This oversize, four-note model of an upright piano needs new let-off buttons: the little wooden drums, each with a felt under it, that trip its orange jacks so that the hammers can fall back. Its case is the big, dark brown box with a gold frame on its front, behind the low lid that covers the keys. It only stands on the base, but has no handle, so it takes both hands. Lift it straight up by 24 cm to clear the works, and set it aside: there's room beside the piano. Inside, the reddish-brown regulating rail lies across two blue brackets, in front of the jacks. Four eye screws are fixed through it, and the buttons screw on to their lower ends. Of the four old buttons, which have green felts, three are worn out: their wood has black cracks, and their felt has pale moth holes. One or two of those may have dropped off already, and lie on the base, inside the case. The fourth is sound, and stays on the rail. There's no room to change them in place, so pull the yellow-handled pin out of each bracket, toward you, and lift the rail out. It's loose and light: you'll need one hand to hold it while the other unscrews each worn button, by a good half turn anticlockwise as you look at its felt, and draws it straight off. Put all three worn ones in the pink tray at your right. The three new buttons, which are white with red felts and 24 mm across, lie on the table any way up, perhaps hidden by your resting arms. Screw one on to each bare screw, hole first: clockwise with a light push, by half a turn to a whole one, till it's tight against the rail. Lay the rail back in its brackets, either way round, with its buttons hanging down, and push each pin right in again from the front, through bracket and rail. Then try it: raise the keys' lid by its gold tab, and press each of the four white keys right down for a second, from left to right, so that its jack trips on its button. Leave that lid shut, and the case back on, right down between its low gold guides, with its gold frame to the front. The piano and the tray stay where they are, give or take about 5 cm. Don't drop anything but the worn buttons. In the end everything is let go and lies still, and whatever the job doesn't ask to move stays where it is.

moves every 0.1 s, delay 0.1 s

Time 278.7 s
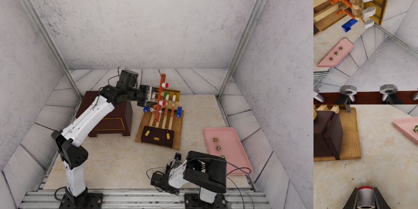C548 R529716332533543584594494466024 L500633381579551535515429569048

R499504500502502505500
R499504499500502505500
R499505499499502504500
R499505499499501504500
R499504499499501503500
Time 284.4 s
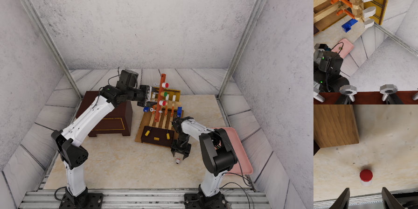C548 R529709334490595471594500465050 L500633381579551535515429569048

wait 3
R499511500
R498522499500499500500
R497529498
R498534494
R498527494
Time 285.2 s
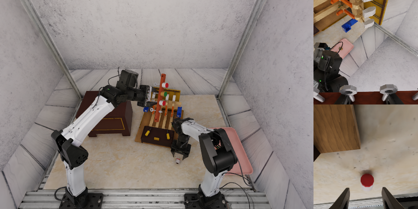C548 R529714334489596473594500465050 L500633381579551535515429569048

R498519496
R498512497
R499511496
R499511494497500499495
R500511493497500499495
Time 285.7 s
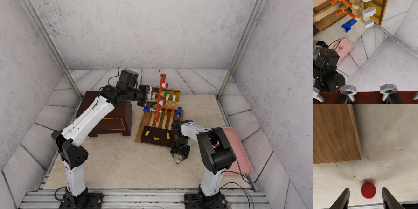C548 R528716334489596474594501465048 L500633381579551535515429569048

R500509494497500499490
R500505496498500499490
R499502499499500500490
R499500500500500500490
R500500500500500500490
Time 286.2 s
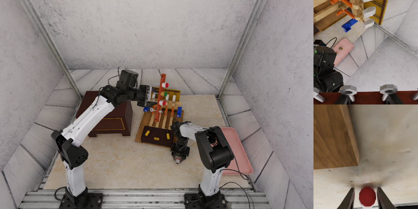C548 R528718333490595471594500466031 L500633381579551535515429569048

R500500499500500500490
R500500499500500500490
R500500499500500500490
R500500499500500500495
R500500499500500500495
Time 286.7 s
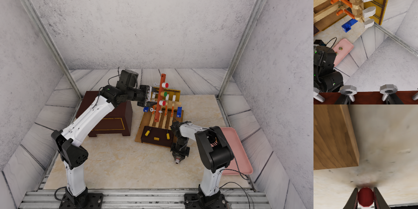C548 R528718333490595472594500466024 L500633381579551535515429569048

R500492500508500497495
R501484501516500495505
R501482502523500492500
R501481508527501492500
R502488512529503491500
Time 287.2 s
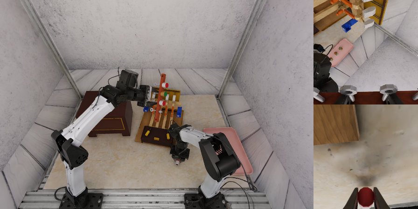C548 R527714330496599487595499468024 L500633381579551535515429569048

R503494512529504491500
R504496514530504490500
R503494517531504491500
R502493519533504492500
R501492519534505492500
